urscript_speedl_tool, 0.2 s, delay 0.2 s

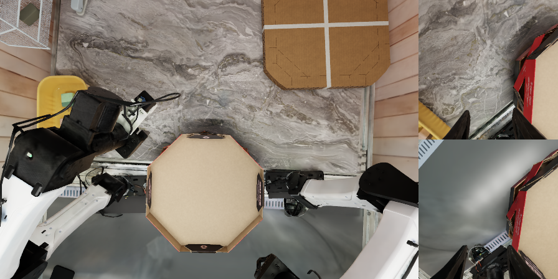R 147 536 -320, -13 98 -17, -72 2 69, 49. L -187 541 41, 22 95 24, 71 1 -71, 48. Camera 739, 0 100 2, 100 0 0

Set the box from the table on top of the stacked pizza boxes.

speedl(in_tool([0.009, -0.029, -0.003, -0.01, 0.01, -0.02]), a=5) # right
rq_move(118) # right
speedl(in_tool([0.009, -0.034, -0.002, -0.01, 0.00, 0.02]), a=5) # left
rq_move(119) # left
